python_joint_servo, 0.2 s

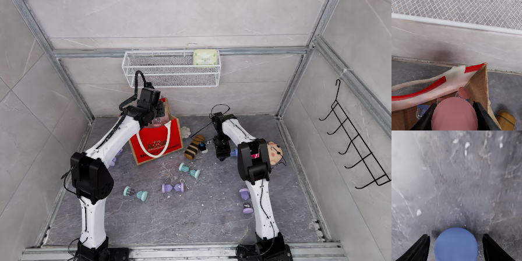R joints 15 140 118 -68 0 -80, 456 -186 22, -1 -1 -100, 100 8 -1, 65. L joints -23 121 117 -33 -20 -19, 567 130 253, 81 2 -59, 8 -99 7, 42. Camera -110 -51 897, 64 -1 -77, -2 -100 -1
right.servo_j([0.262, 2.452, 2.067, -1.187, 0.007, -1.399])
right.gripper.move(0.065)
left.servo_j([-0.406, 2.114, 2.041, -0.584, -0.347, -0.338])
left.gripper.move(0.042)

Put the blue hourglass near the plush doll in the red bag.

right.servo_j([0.266, 2.465, 2.072, -1.183, 0.005, -1.404])
left.servo_j([-0.409, 2.066, 1.927, -0.451, -0.353, -0.333])
left.gripper.move(0.000)
